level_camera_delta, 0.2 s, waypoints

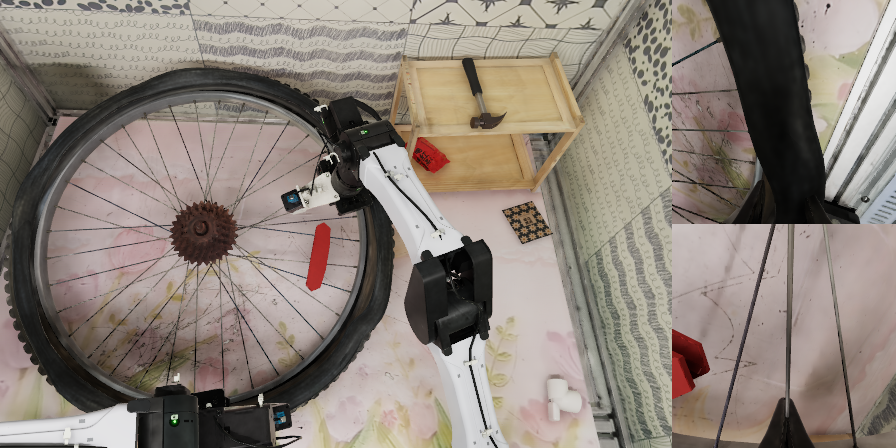R 28 781 477, -19 96 20, -38 -26 89, 3. L -148 777 79, -1 97 23, 18 22 -96, 27. Camera 881, 3 88 47, 100 -4 0

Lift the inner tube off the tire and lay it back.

R500500500500500500497 L502495498500500497495
